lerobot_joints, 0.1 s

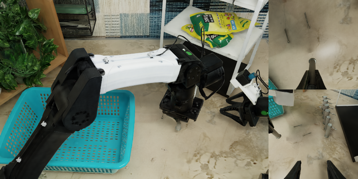R joints -21 86 36 -20 -59 -64, 292 -263 82, 45 74 -50, 83 -55 -6, 49. L joints -63 132 119 -69 -7 -36, 242 -114 82, 15 -7 -99, -43 -90 -1, 13. Camera -244 0 713, 69 2 -72, 2 -100 -2
{"right_j1.pos": -21.4, "right_j2.pos": 85.8, "right_j3.pos": 35.7, "right_j4.pos": -20.1, "right_j5.pos": -58.9, "right_j6.pos": -64.4, "right_grip.pos": 53, "left_j1.pos": -62.7, "left_j2.pos": 132.2, "left_j3.pos": 119.1, "left_j4.pos": -68.8, "left_j5.pos": -7.3, "left_j6.pos": -36.4, "left_grip.pos": 14}

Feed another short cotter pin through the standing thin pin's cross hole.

{"right_j1.pos": -21.4, "right_j2.pos": 85.3, "right_j3.pos": 36.9, "right_j4.pos": -22.5, "right_j5.pos": -64.0, "right_j6.pos": -69.7, "right_grip.pos": 53, "left_j1.pos": -62.9, "left_j2.pos": 135.2, "left_j3.pos": 119.2, "left_j4.pos": -65.7, "left_j5.pos": -7.6, "left_j6.pos": -34.9, "left_grip.pos": 0}
